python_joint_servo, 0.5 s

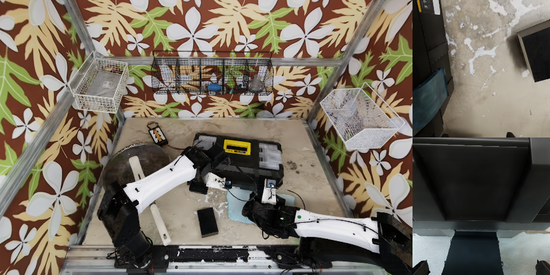R joints 63 65 28 -32 53 61, 208 -175 100, 80 -15 -58, -16 -99 3, 88. L joints -48 93 81 -71 -6 53, 229 86 156, 16 0 -99, -97 19 -16, 45. Camera -116 69 887, 63 0 -78, 0 -100 0
right.servo_j([1.104, 1.133, 0.497, -0.553, 0.929, 1.073])
right.gripper.move(0.088)
left.servo_j([-0.841, 1.622, 1.409, -1.233, -0.110, 0.929])
left.gripper.move(0.045)

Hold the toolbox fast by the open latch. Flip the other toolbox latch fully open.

right.servo_j([1.064, 1.138, 0.454, -0.395, 0.952, 0.985])
left.servo_j([-0.842, 1.611, 1.426, -1.202, -0.127, 0.909])
